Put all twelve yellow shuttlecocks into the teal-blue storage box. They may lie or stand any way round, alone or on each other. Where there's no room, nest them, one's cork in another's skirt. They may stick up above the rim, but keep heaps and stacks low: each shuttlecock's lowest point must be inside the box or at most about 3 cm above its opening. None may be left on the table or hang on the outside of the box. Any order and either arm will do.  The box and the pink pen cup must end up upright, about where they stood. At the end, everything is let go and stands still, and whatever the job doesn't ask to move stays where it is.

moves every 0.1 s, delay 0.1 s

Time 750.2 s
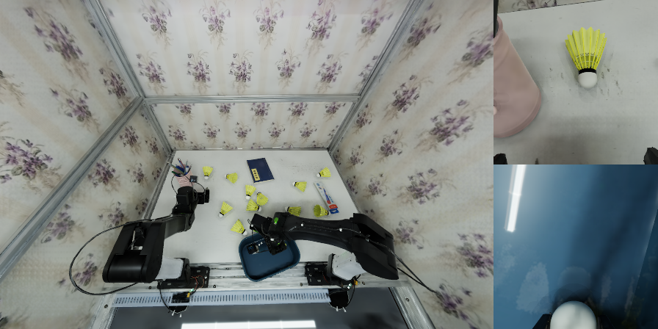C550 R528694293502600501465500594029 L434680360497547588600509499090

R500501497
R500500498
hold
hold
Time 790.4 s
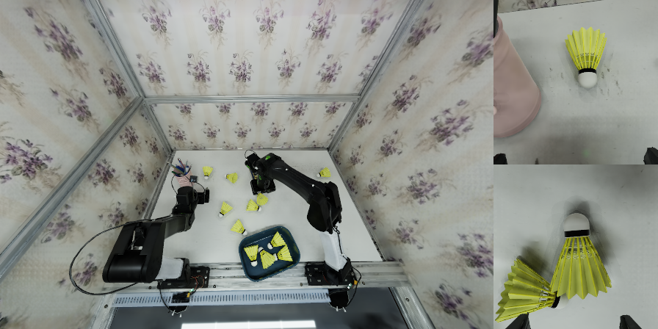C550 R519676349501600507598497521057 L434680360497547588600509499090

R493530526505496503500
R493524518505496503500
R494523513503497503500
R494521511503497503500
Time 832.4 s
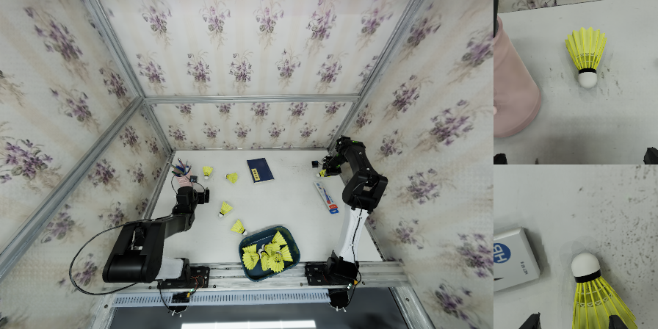C550 R613683387493598518504482598043 L434680360497547588600509499090

R503516511503503492500
R506512510503502495500
R505515506502502497500
R502519502
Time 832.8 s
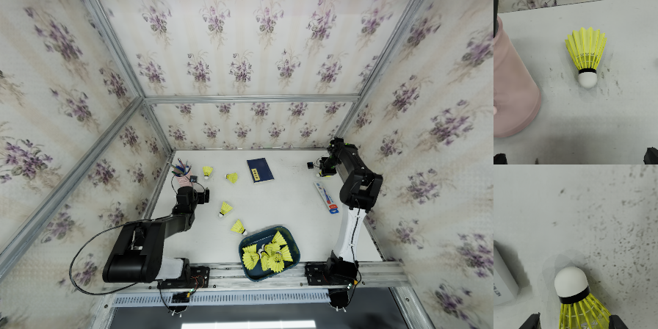C550 R613687391500598522504478597043 L434680360497547588600509499090

R501521500
R501518500
R500519500
R500520499
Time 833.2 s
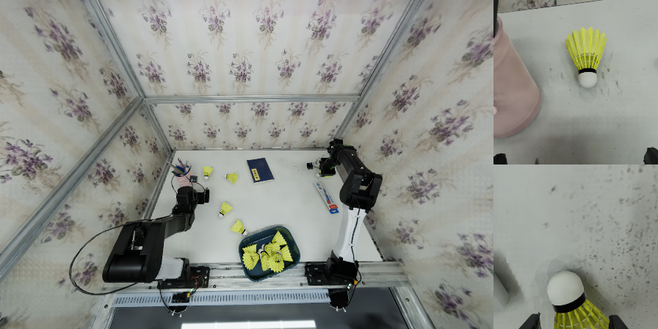C550 R613689392501597524505476597043 L434680360497547588600509499090

R500523498497500499500
R499522497496500500500
R499522496496500500500
R499521496495500500500
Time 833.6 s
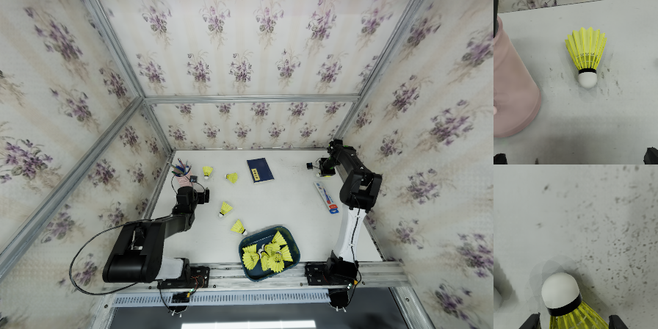C550 R614689393502597525505475597043 L434680360497547588600509499090

R499521496495500500500
R499521495495500500500
R499520495495500500500
R499517496496500500500
R499512497
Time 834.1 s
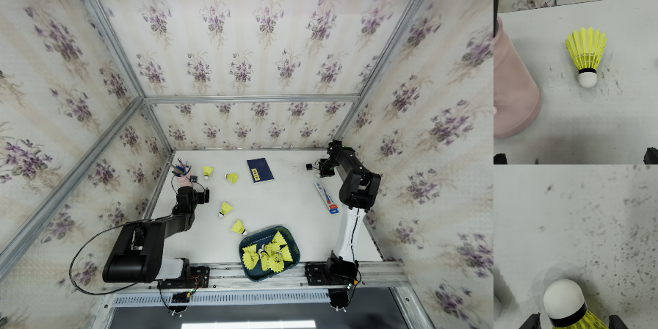C550 R614692392502597523505477597043 L434680360497547588600509499090

R499506498
R499503499
hold
hold
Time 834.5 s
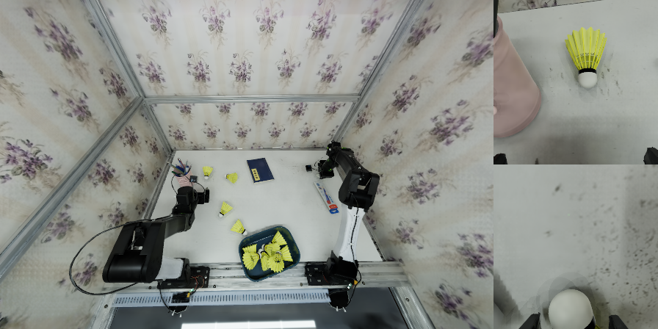C550 R614694392502598521505479598043 L434680360497547588600509499090

hold
hold
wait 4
R500499500500500500473
R500499500500500500473
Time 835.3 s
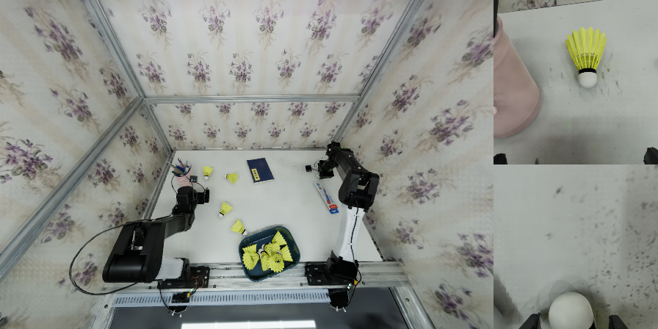C550 R614695392502598521505479598037 L434680360497547588600509499090

R500499500500500500485
R500499500500500500492
R500500500500500500492
R500500500500500500492
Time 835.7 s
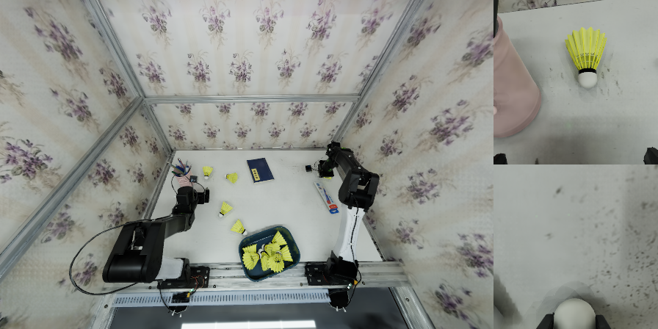C550 R614695392502598521505479598025 L434680360497547588600509499090

R497483496499502501490
R495467491498505501490
R489460484497508502490
R483457477497511503490
R478461468496513503490
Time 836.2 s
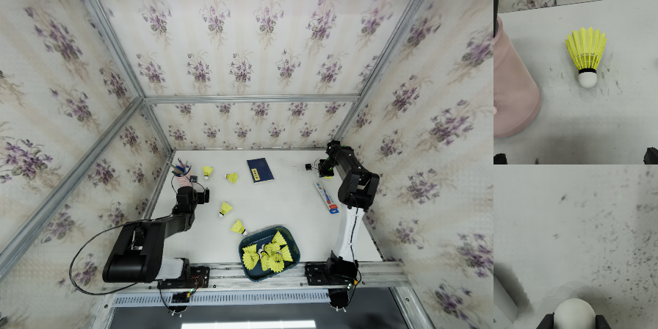C550 R612691390501598518510482598025 L434680360497547588600509499090

R475464464497515503490
R474470462497516502490
R474476463497516502490
R475480465497516502490
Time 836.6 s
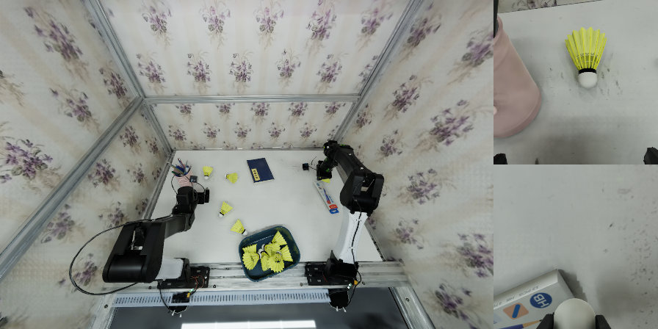C550 R603685379500599511522489597025 L434680360497547588600509499090

R475481466497517502490
R476480466498517502490
R475480465498517501490
R475480465498517501490
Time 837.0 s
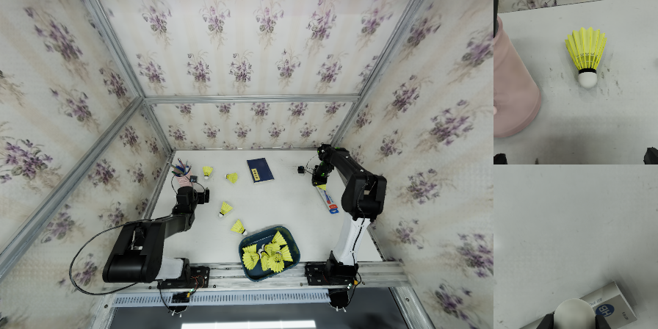C550 R594684368500600504536496593025 L434680360497547588600509499090

R475481465497517501490
R475482465497517501490
R476483464497517501490
R475483463496517501490
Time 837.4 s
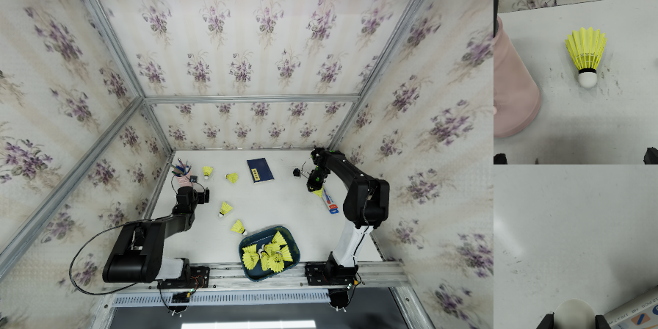C550 R585682357500600499549501587025 L434680360497547588600509499090

R475483462496518501490
R474484462496518501490
R474485461496518501490
R473485462496518502490
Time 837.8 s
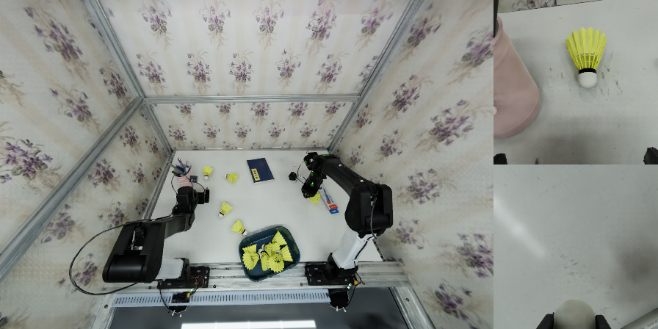C550 R576680346500600494561505579025 L434680360497547588600509499090

R472485462496518502490
R472485462495518502490
R472486461495518502490
R473486460495518502490
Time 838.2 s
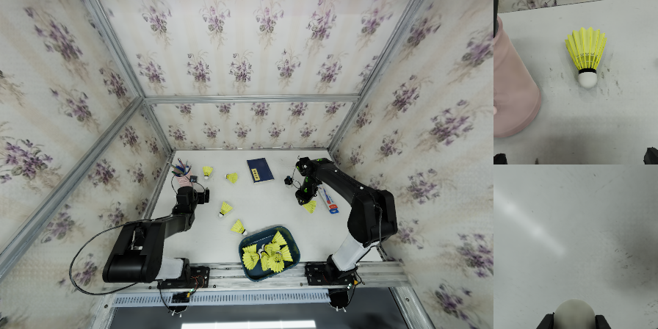C550 R567678336500599489571507570025 L434680360497547588600509499090

R473487459494518501490
R473486460494518501490
R473487460494519501490
R474487460494519501490
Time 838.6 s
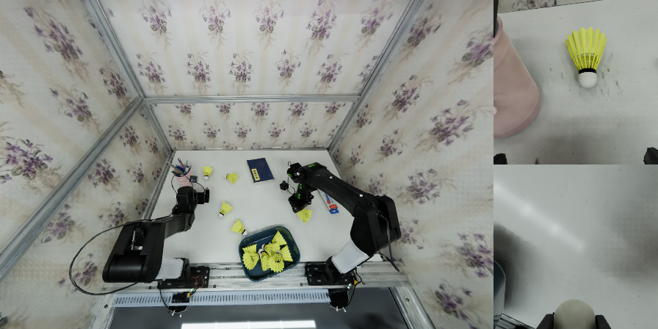C550 R558676325500599484580510559025 L434680360497547588600509499090

R474487460494519500490
R474487460493519500490
R474487460493519500490
R475487459493519499490
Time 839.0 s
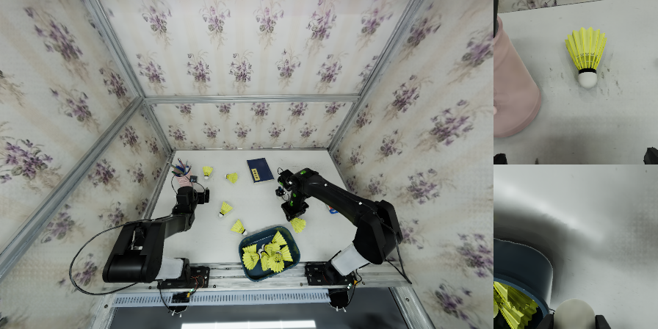C550 R548675314499598479588511546025 L434680360497547588600509499090

R475487460493519499490
R476488461493519499490
R479489464493518499490
R484489471494515499490
